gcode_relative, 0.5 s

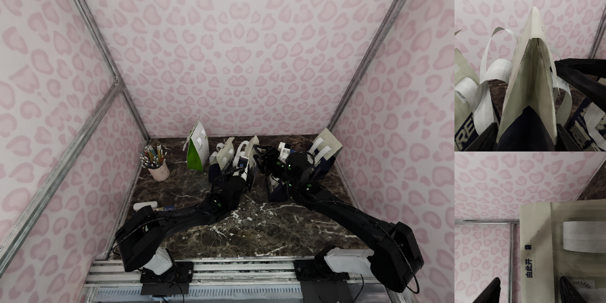R 364 -56 310, 77 63 -9, -4 -10 -99, 53. L 339 -13 236, 92 -34 -20, -35 -93 -2, 53. Camera -110 57 893, 64 0 -77, -1 -100 -1

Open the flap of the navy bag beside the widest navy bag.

T1 G91 G1 X1.2 Y2.0 Z22.9 A-0.1 B-0.1 C0.1 S53.6
T2 G91 G1 X1.6 Y2.2 Z0.3 A0.0 B0.0 C0.0 S41.9
